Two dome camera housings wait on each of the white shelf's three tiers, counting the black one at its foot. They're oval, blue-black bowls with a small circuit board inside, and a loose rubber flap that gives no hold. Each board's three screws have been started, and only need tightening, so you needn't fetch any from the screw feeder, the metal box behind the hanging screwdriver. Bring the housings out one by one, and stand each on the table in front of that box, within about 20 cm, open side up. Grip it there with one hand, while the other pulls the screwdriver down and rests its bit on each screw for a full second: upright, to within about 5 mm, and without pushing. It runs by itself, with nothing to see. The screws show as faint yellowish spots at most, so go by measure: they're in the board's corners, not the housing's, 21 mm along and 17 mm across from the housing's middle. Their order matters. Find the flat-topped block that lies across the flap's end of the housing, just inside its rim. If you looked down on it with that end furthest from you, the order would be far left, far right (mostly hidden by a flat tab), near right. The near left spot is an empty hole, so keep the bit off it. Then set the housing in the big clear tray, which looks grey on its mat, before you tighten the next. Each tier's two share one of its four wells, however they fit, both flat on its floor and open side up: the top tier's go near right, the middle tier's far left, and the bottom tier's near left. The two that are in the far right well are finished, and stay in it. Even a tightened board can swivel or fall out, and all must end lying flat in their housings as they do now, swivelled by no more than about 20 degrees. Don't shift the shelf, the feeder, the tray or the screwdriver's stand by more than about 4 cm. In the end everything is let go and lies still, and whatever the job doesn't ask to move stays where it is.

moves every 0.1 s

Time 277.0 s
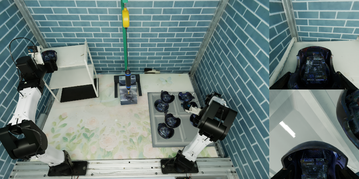C551 R606717356494600506559499581077 L379630409485517597599500515079

R499502499499500500508 L500502500499500500482
R499502499499500500505 L500502500499500500488
L500501500499500500489
R501496502 L500502500499500500489
R501496501
R502496501
R502496501
R501497501
R501497501
R502497501
R502497501
R502497501
R501497501
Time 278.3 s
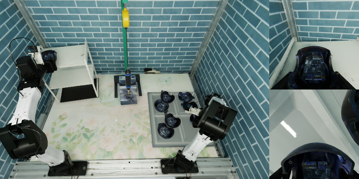C551 R606718355493600504559501581084 L379630409485517597599500516076

R501497501
R501498501
hold
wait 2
R501490502 L500496498
R502481503501500500500 L500492496
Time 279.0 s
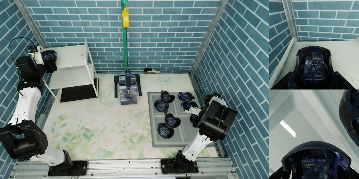C551 R606717356494600505559499581084 L379630409485518597599500516076

R502470502 L502487488
R499465499 L503483481
R492461496500499503500 L505483470
R486460494499499505500 L507482461
R483464494499499507500 L506484461504500501490
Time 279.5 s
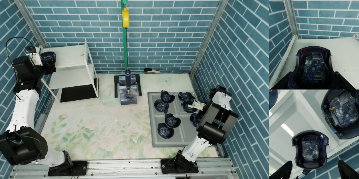C551 R607702358496600509559495581084 L381627401484520597599500516076

R471469496502498511500 L504487461504501501490
R461474499504497515500 L505492463503501501490
R453476502506496517500 L506495463502502501490
R450475506508496519500 L508494461503502501490
R450475508509496519500 L508492460503502502490
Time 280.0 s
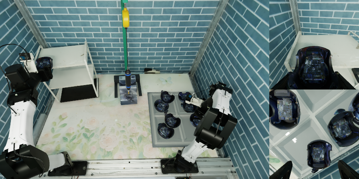C551 R596692358483597515556497583084 L382626387483520597599499517076

R451475509510497519500 L509493461503502502490
R451474509510497520500 L516500465503506502490
R451473509510497520500 L522509468503509501490
R451474509509497520500 L526515470502512501490
R451474509509497520500 L531519477502514502490
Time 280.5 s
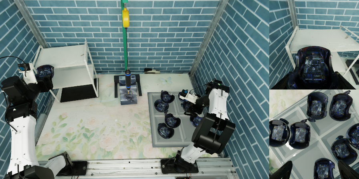C551 R580683361465590525552497585084 L388629374489520597599498511076

R452474510509497520500 L535520483503517502490
R453474510509497520500 L539523488504519502490
R463480507506498517500 L531513493505515502490
R463481508506498517500 L533509493507516503490
R461480510506498517500 L535506492508517504490
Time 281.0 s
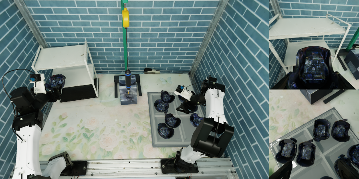C551 R566675364450581531549498587084 L399641370506524597600495495076

R455478512507497518500 L539513490508519504490
R463482510506498515500 L532507492508516504490
R463483511506498515500 L532508492508516503490
R462484513506498516500 L533509492509516503490
R456482515506497517500 L539514490509518503490
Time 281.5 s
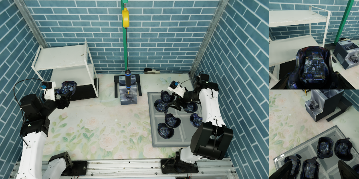C551 R552668367438571534546498589084 L412651366523523594597495477076

R465485513505498514500 L531509491508515503490
R465485514505498514486 L530507492509515503490
R463484515505498515486 L531508491509516503490
R457483516506497516493 L538515489509518502490
R466485514505498513500 L531510491508515502490
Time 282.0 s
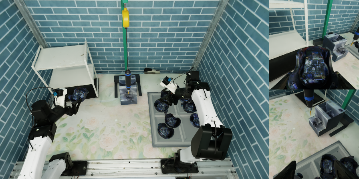C551 R538663371428561535543500590070 L424661363540523589591494460076

R466483515506498513500 L530509493509515502490
R464482516506498514500 L531508494510516502490
R458481517506497515500 L537516493509518501490
R467484514505497513500 L529511494509515501490
R467482516506497513500 L529511496509515501490
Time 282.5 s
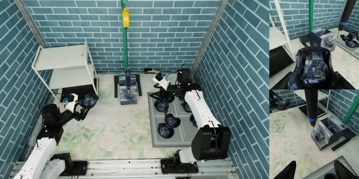C551 R526658375421550536542500591070 L435671361555523580583494445076

R464482517506497513500 L530510498510515501490
R457482517506496514500 L537513498510518500490
R466487515505497512500 L529508497510515500490
R468490517504497512500 L528506498511515500490
R467492519503497511500 L530505500513515499490
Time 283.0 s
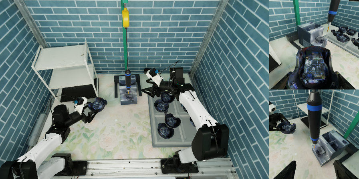C551 R514652379415538537540499592070 L446681361568524570573493432076

R461492519504496511500 L536512500512518499490
R468494516503497509500 L528508498511515499490
R473493516504499507500 L527503498513515498490
R475494517504500505500 L530501499514516498490
R472495518504500504500 L536510498512519498490
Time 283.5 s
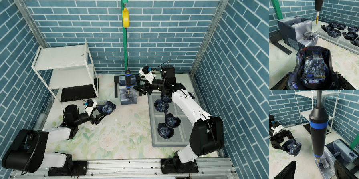C551 R502650382411532534536502593070 L458693362579524556559491420076

R477495517504500504500 L528503497512515498490
R479494518504501503500 L528497501514515497490
R480493517505501503500 L531495503515516496490
R477494517505501502500 L537504503513519496490
R481495515504501502500 L528501500511516496490
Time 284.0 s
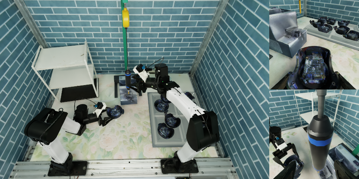C551 R495650385411530534536502593070 L469703363588524541544491411076

R483496515504501502500 L528501498511516496490
R485496515504501502500 L529502498512516496490
R484497514504500502500 L532509498510518496490
R486497512504500502500 L526508496508515497490
R489497510504500502486 L518505496508512496490
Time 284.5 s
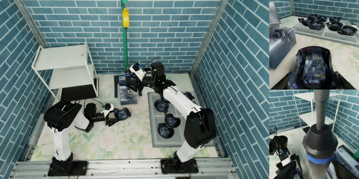C551 R491650387411530534537502593067 L480710364594521527529493405076

R492497509504500502486 L512503495508510496490
R493496509504500502492 L510505494507509497490
R493497509504500502500 L508503494506507497490
R493497509504500502500 L506500494507506497490
R495498507503500502500 L504500494507505497490
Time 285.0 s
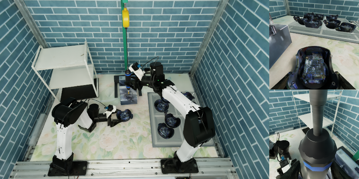C551 R490650388411529535537501593056 L482715364595520523524494403076

R497498504 L502500494506504497490
R499496502 L502500494506504497490
R499497501 L501502494504504498490
L501504494503504498490
R500500500500500499481 L500504494502503499490
